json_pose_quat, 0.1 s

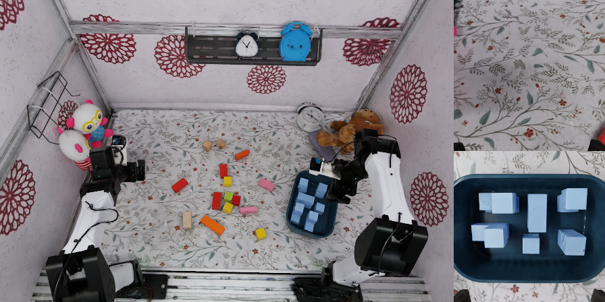R 273 -314 184, 7 24 -97, 94 -34 -1, 89. L 356 355 172, 76 -1 -65, -1 -100 0, 89. Camera -146 18 981, 57 1 -82, 2 -100 1
{"right": {"position": [0.273, -0.314, 0.184], "rotation": [0.079, -0.811, -0.570, -0.100], "gripper": 0.089}, "left": {"position": [0.356, 0.355, 0.172], "rotation": [0.002, 0.909, -0.003, 0.418], "gripper": 0.089}}

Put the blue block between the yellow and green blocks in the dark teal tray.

{"done": true}
